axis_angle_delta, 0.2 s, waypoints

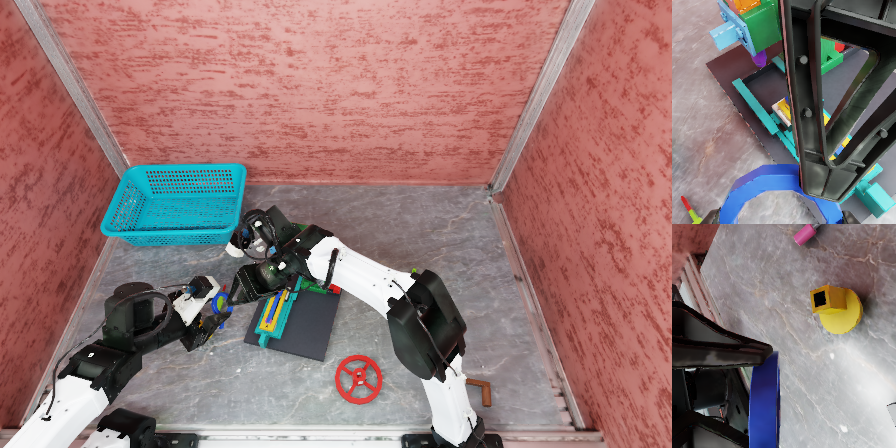R 253 132 172, -21 74 -64, 55 -45 -70, 26. L 242 172 162, 64 -59 -50, -73 -67 -14, 50. Camera -123 -66 882, 63 -1 -78, 0 -100 1

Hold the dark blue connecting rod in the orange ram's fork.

right position: -0.2 0.9 -0.3; rotation: 0.49 0.56 -0.67 0.6; gripper: 2.6
left position: 0.0 0.0 -0.1; rotation: 0.43 0.86 0.28 0.3; gripper: 0.8
